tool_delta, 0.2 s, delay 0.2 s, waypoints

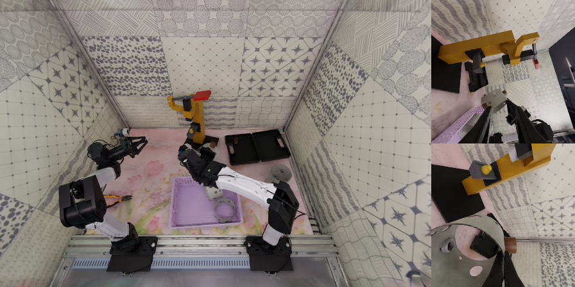R -34 622 466, 12 37 92, 39 -87 30, 3. L -345 615 517, 82 -7 56, 5 -98 -19, 32. Camera 895, 0 78 63, 100 -1 0

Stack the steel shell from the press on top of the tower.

R405527480526479520497 L500500500500499500499
